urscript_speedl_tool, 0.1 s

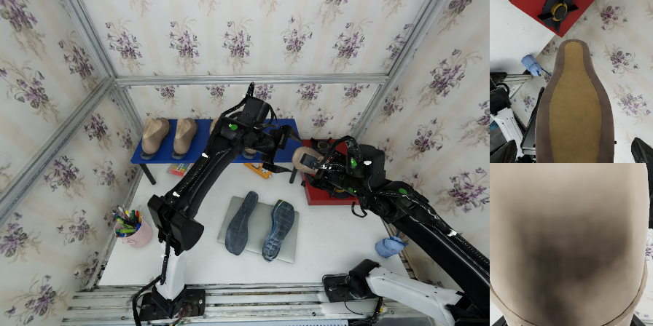R 223 478 404, -38 46 81, 41 -70 59, 77. L 152 442 407, 87 49 4, 32 -63 71, 94. Camera 789, 1 76 65, 100 -1 0

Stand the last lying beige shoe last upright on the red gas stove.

speedl(in_tool([-0.002, -0.003, 0.000, 0.00, 0.00, 0.00]), a=5) # right
rq_move(157) # right
speedl(in_tool([0.112, -0.075, 0.003, 0.08, 0.51, 1.01]), a=5) # left
rq_move(46) # left
